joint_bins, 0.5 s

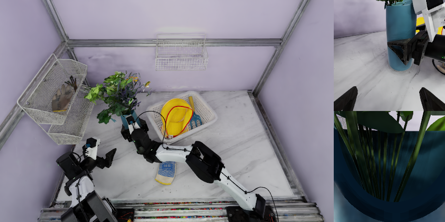R joints 61 146 109 29 35 -1, 417 242 122, 90 43 -13, 44 -89 9, 84. L joints 42 60 18 7 62 31, 274 346 127, 87 -41 -28, -42 -91 2, 92. Camera -126 63 877, 64 -1 -77, -2 -100 0

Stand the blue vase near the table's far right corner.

128 120 131 131 129 128 179 128 128 128 128 128 128 255
